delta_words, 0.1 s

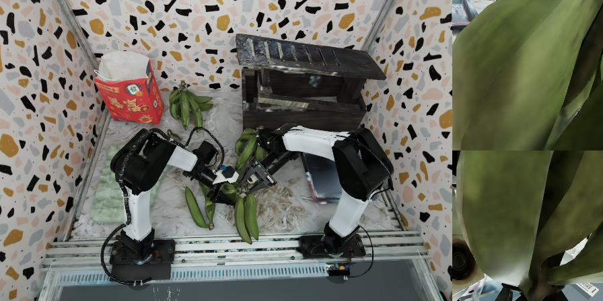R 52 687 323, -76 25 -60, 65 39 -66, 31. L 35 800 350, 83 33 -44, -42 -15 -90, 64. Camera 851, 0 83 56, 100 0 0

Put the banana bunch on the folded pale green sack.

R right 1 down 1 away 5 cw 1 tipright 1 open 19 L right 3 up 5 away 3 tipaway 2 cw 1 tipright 2 close 6
